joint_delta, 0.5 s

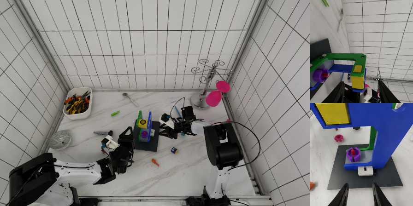R joints 10 107 57 -8 -56 -49, 358 -96 86, 14 86 -48, 98 -18 -5, 40. L joints -61 85 28 44 -53 -99, 289 60 183, 98 -13 -13, 13 -3 99, 50. Camera -126 -65 893, 65 0 -76, 0 -100 -1

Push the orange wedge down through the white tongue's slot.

R537310383345668527499 L577302513001573358499
